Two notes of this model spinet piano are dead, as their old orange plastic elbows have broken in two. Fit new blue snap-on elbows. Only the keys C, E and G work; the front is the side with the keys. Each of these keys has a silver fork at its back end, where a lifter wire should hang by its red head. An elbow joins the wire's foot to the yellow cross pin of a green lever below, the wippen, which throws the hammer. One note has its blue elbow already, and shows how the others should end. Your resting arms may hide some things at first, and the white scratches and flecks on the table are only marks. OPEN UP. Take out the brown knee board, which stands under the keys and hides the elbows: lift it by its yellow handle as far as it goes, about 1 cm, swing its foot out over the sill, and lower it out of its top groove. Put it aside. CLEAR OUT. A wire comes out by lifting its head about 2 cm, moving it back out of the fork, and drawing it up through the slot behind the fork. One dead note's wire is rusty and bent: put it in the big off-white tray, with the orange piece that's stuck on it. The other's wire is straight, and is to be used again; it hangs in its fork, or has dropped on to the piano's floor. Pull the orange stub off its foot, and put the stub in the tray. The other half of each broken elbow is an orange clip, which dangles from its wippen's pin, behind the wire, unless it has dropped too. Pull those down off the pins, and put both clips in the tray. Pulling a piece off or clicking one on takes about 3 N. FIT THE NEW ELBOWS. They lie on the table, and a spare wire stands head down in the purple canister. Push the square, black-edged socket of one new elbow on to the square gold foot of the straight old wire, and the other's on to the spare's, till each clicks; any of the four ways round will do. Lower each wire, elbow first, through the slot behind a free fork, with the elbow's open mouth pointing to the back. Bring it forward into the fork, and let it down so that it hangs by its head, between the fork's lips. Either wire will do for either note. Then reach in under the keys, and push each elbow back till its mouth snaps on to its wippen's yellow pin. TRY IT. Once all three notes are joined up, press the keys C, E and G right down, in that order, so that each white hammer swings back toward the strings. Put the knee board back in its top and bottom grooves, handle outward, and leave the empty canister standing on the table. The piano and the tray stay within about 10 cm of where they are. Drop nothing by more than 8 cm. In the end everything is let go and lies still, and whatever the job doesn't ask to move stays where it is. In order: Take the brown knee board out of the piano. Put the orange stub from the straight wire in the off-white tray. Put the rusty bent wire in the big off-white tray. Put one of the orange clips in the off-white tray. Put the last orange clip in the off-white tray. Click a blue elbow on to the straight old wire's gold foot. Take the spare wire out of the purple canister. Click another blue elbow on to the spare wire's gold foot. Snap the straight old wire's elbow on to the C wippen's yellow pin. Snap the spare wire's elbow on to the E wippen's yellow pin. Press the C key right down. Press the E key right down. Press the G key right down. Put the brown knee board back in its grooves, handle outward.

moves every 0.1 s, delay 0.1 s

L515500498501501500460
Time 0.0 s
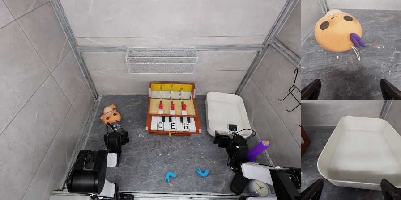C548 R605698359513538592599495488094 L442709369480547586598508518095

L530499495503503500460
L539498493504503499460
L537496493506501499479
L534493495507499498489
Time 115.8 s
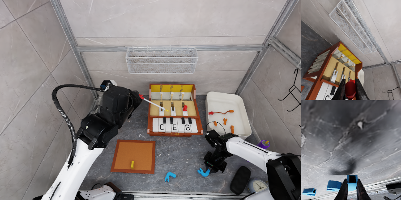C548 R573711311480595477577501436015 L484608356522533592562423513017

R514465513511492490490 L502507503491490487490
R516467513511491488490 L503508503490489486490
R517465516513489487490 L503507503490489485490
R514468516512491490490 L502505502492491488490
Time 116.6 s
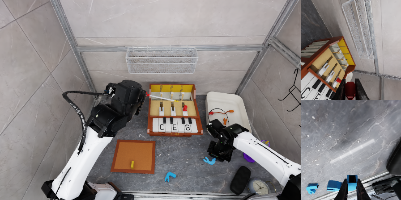C548 R579693320500600498586499450015 L489610359518543589534413535017

R517460523517490487490 L504510502489489486490
R514465519514491489490 L503507502491491489490
R515461522517491489490 L501507500494493494490
R516458523518490487490 L498507497496496498490
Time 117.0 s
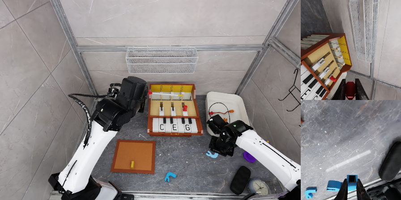C548 R581685326510599510590496457015 L491611361517547587520412544017

R514463520516491489490 L497504496497497500490
R514458523518490488490 L496503497498498500490
R516455524519490487490 L497503497
R513461521516492489490 L497502498
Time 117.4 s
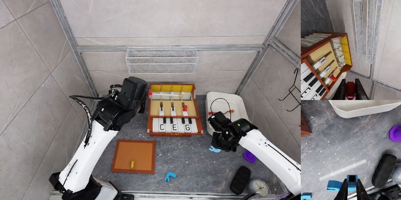C548 R584678330518596523593491464015 L491612361517549586517413546017

R514456523518491488490 L498501499
R515453525520490487490
R512459521518491489490
R511454524520491489490
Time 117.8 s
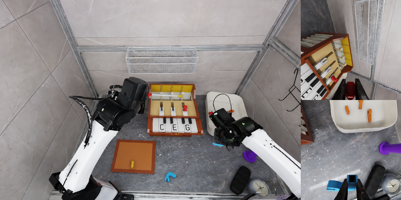C548 R587670335525590535595484471015 L491613360515550585517413547017

R510450527522490487490
R507445531524489485490
R505443532525488483490
R501443531525488482490
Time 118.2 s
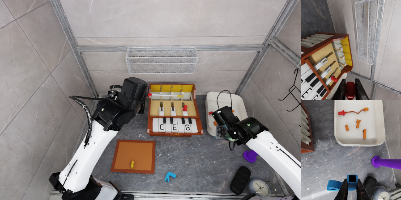C548 R589662341531582549595476480015 L491613360515549586517413547017

R498443530525489481490
R493444528525490480490
R490445526525491480490
R486448524524492479490
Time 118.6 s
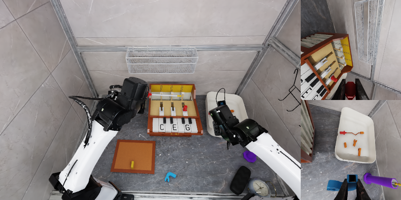C548 R586653348536566566592461490015 L491613360515549586517413547017

R485452522523493479490
R482457520521494478490
R479460519520495478490
R475462518520495478490
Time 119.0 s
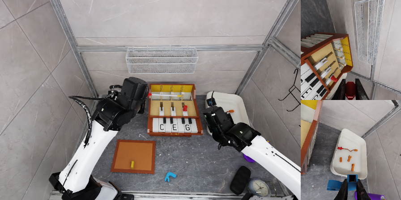C548 R579645353538547580582443494015 L491613360515549586517413547017

R473464517520496478490
R472464516519496478490
R471462515520497479490
R470460514520497480490
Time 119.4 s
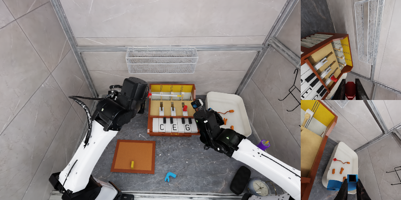C548 R568642357538528588566425495015 L491613360515549586517413547017

R470459513520497481490
R470457512520497482490
R471456510520496483490
R471456508520496483490
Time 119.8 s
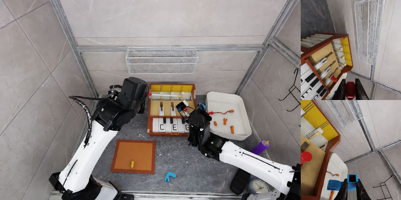C548 R556639362534508594545411491015 L491613360515549586517413547017

R473457506519495484490
R482462502516496490490
R484464499514497494490
R486466496512498498490
